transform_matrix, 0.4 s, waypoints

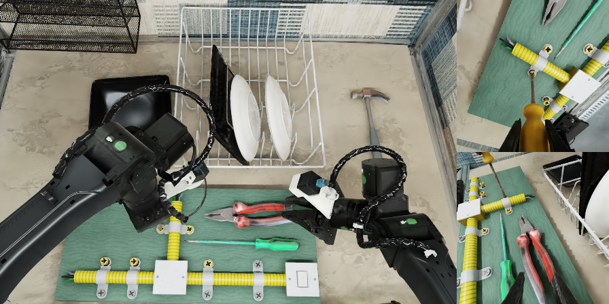R 229 -152 144, 28 80 -54, 92 -38 -9, 30. L 215 114 188, -2 1 -100, -87 -49 1, 24. Camera 14 -6 881, 42 -3 -91, -3 -100 2
right matrix: 0.273 0.921 0.278 0.229 0.472 -0.380 0.796 -0.152 0.839 -0.086 -0.538 0.144; gripper: 0.030
left matrix: 0.493 -0.870 -0.017 0.215 -0.870 -0.493 0.009 0.114 -0.016 0.011 -1.000 0.188; gripper: 0.024

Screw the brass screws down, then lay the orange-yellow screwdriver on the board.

left matrix: -0.233 -0.972 -0.008 0.216 -0.972 0.233 0.010 0.114 -0.008 0.010 -1.000 0.182; gripper: 0.000
